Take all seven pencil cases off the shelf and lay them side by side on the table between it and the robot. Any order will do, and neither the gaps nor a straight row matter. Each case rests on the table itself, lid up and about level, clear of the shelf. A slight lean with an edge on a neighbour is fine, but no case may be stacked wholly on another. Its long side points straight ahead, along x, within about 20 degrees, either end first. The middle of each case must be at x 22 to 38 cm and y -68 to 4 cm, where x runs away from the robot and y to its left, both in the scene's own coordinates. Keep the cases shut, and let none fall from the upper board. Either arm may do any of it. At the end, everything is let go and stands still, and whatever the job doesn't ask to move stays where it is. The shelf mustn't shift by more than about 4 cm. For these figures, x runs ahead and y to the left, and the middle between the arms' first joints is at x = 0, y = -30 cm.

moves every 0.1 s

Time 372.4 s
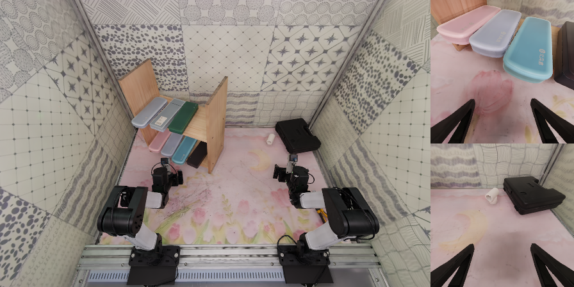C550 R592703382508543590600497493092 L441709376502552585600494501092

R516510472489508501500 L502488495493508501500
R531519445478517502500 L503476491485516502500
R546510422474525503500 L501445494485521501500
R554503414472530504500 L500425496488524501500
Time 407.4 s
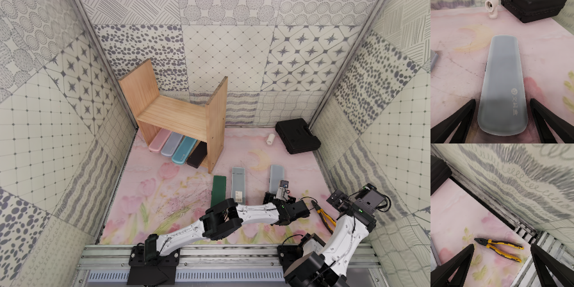C550 R638687322549577541565500424092 L577715347518558579598500478089

hold
L496480496499500501500
L491458494
L480442498499502498500
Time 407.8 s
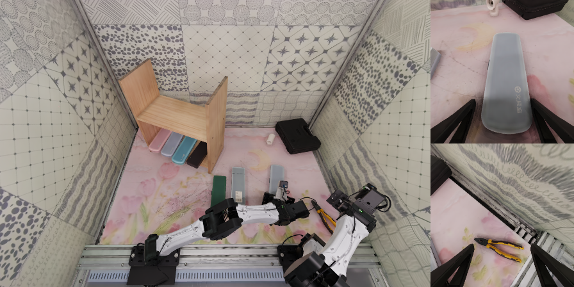C550 R638687322549577541565500424092 L574715347516559579597503478089

L472426503500503492500
L452431511500504490500
L441445518500506488500
L430468525499506492500
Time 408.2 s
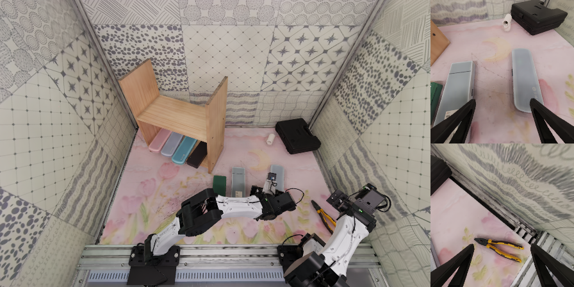C550 R638687322549577541565500424092 L554698348519559579597501476089

L429482527498506494500
L435486523498508495500
L436487519498510496500
L437485518498511496500
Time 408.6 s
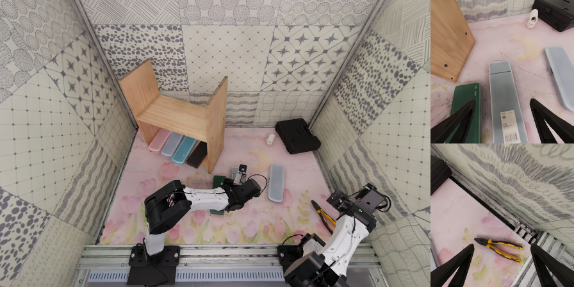C550 R638687322549577541565500424092 L524698356518562576597503475089

L437484519498511496500
L437486519498512496500
L437490517498513497500
L438493517497514498500
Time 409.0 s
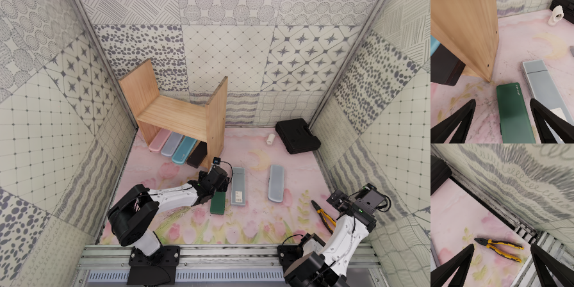C550 R638687322549577541565500424092 L496697363519565573596502473089

L439493516496515499500
L442488522497515498500
L443484525497516498500
L442492524494515499500
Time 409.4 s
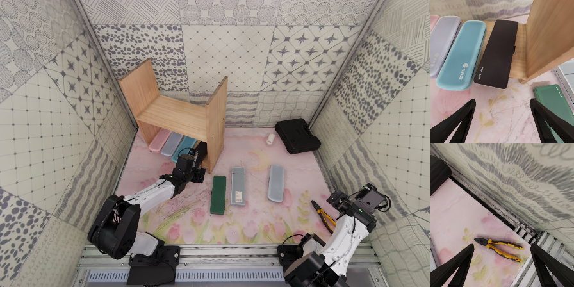C550 R638687322549577541565500424092 L469695373519569570596502472089

L441499522491515499500
L441497524492515499500
L440499525492514499500
L439500525492513499500
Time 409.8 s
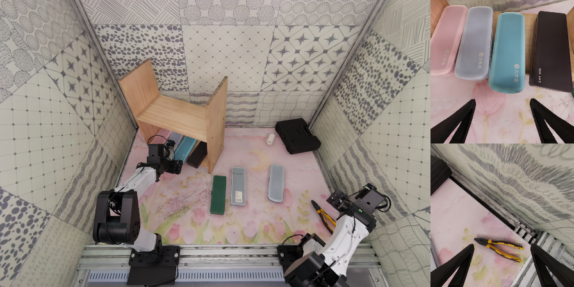C550 R638687322549577541565500424092 L442695383518575564596502471089

L439500526492512498500
L443500526493510498500
L445502526493509497500
L459502521495507497500
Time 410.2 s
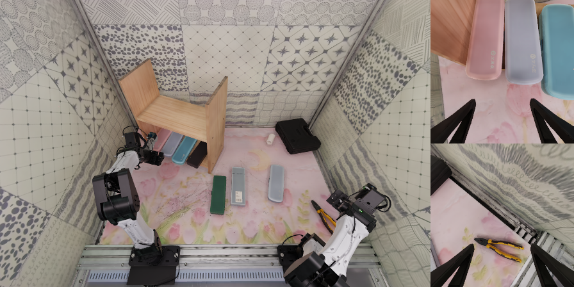C550 R638687322549577541565500424092 L417695393516580558596503471089

L469501519496506496500
L486498511499505495500
L495495509501503495500
L503495504502503495500
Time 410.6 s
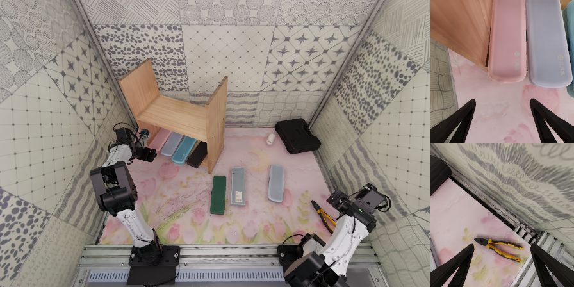C550 R638687322549577541565500424092 L409696397515581556595503470089

L506495504502503495500
L506495504502503495500
L506495504502503495500
L506495504502503495500
L506495504502503495500
L505495504501503495500
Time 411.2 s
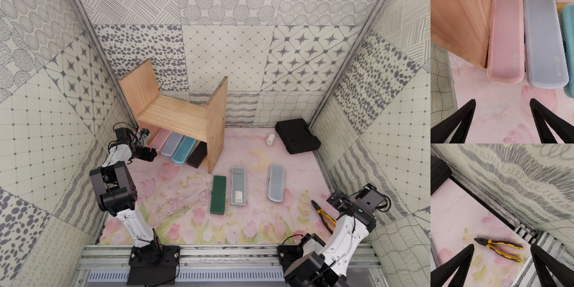C550 R638687322549577541565500424092 L410695398517580557595502469089

L504498502501502496500
L503500501
L502502499
L501503499
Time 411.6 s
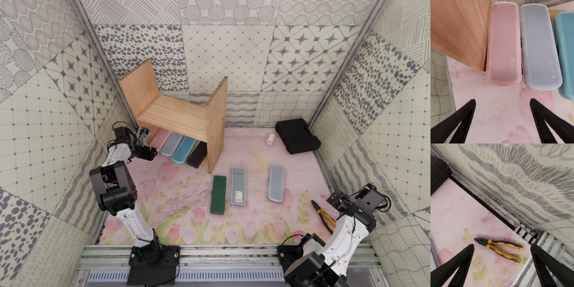C550 R638687322549577541565500424092 L410694398520579558595499468089

L500502499
L500502499
L500502499
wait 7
L499510504500500501495
L499518510500500501495
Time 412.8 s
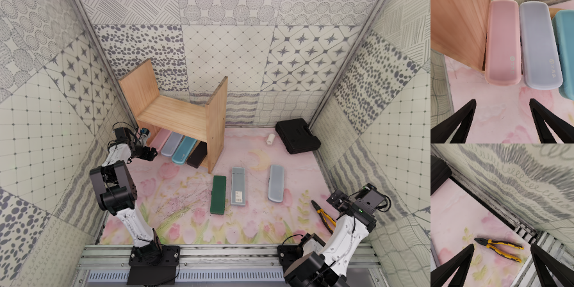C550 R638687322549577541565500424092 L410696398521580557595499468087

L501521516
L504519520
L506508525501500501500
L508496530503499502500
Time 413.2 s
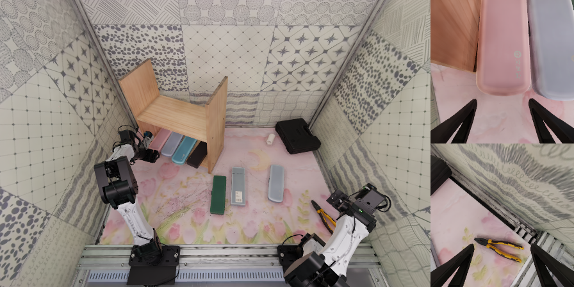C550 R638687322549577541565500424092 L412705402522581554594496467085

L506488532504499502500
L504487528504499502500
L501490519503498502500
L500494510
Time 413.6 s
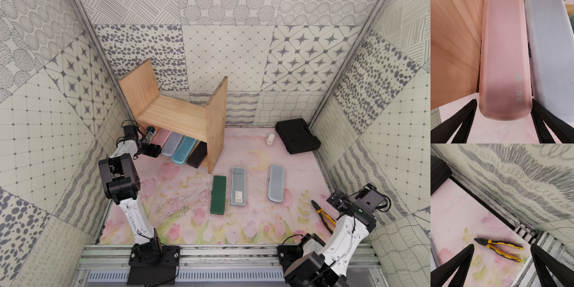C550 R638687322549577541565500424092 L413703409521580556594499466085

L500495506
L499495505
L500495505
L500495506
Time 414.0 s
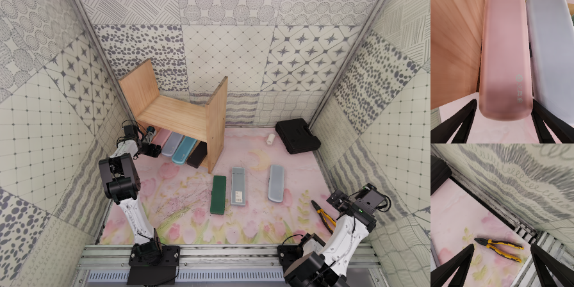C550 R638687322549577541565500424092 L413703409521580556594499467085

L500495505
L500495505
L499498502
hold
